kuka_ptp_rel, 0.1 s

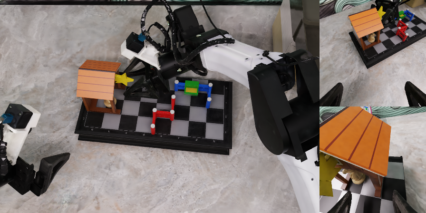R joints 26 143 108 -26 -61 -46, 418 73 71, -17 89 -43, 98 11 -16, 60. L joints -7 35 22 -25 22 17, 227 213 147, 68 -47 -56, -57 -82 -1, 92. Camera -24 -11 731, 50 1 -87, 1 -100 -1

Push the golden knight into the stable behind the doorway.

R: PTP_REL {A1 0.00, A2 0.09, A3 -0.02, A4 0.19, A5 -0.05, A6 -0.75}
R: GRIP(73.9)
L: GRIP(92.4)
